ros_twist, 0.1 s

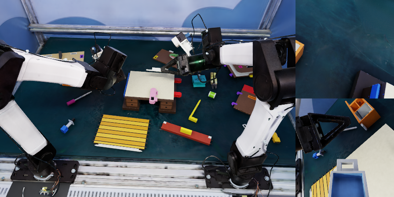R 327 -77 165, 7 94 -34, 69 -30 -66, 33. L 350 129 116, 82 4 -57, 28 -89 35, 54. Camera -296 -34 686, 67 3 -74, 4 -100 0

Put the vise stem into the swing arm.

right_twist: {linear: {x: 0.000, y: 0.000, z: 0.000}, angular: {x: 0.00, y: 0.00, z: 0.00}}
right_gripper: {position: 0.000}
left_twist: {linear: {x: -0.004, y: 0.001, z: -0.004}, angular: {x: -0.01, y: -0.02, z: 0.02}}
left_gripper: {position: 0.054}
